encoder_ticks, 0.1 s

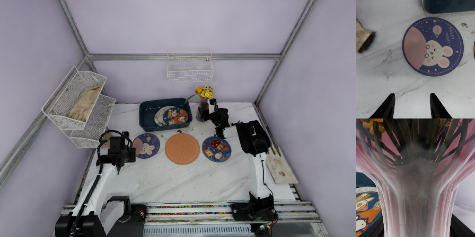R joints 13 132 74 53 -12 1, 589 -129 120, 90 42 -11, 42 -91 -2, 75. L joints 1 57 35 -34 0 1, 262 305 115, 56 -1 -83, 0 -100 0, 43. Camera -131 58 877, 64 -1 -77, -2 -100 0
2194,3553,2888,2650,1914,2061,75,2059,2693,2446,1656,2051,2056,43

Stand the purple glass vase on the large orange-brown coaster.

2194,3530,2884,2670,1915,2057,69,2059,2693,2446,1656,2051,2056,42
